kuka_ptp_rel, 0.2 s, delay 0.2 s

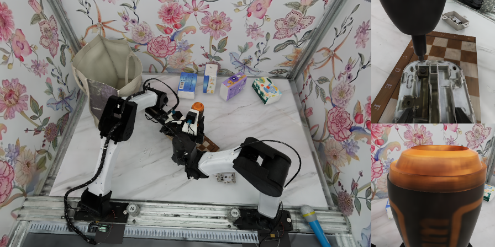R joints 63 106 50 57 81 -1, 319 -41 197, 95 -31 0, -31 -95 0, 39. L joints -20 141 105 -72 64 109, 335 18 48, -43 -79 -43, -88 48 1, 43. Camera -150 -14 859, 55 2 -83, 4 -100 0

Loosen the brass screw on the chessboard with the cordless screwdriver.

R: PTP_REL {A1 -0.15, A2 0.07, A3 0.08, A4 -0.18, A5 -0.15, A6 0.01}
R: GRIP(0.0)
L: GRIP(30.7)
